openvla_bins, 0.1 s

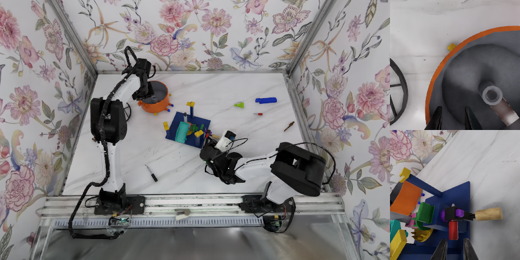R 67 46 922, -15 -58 80, 75 47 48, 18. L -261 -169 1043, -18 17 97, 92 -31 22, 24. Camera 903, 0 -50 -87

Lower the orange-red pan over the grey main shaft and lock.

128 128 128 128 128 128 49 128 128 128 128 128 128 68
